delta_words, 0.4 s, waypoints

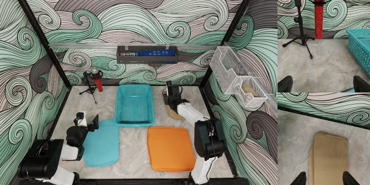R 225 737 607, 11 62 78, 97 -25 6, 50. L -299 757 457, 12 12 99, 99 -6 -11, 90. Camera 885, 1 76 65, 100 -1 0

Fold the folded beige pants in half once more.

R left 4 up 3 near 17 tipnear 3 ccw 1 tipleft 5 close 1 L right 0
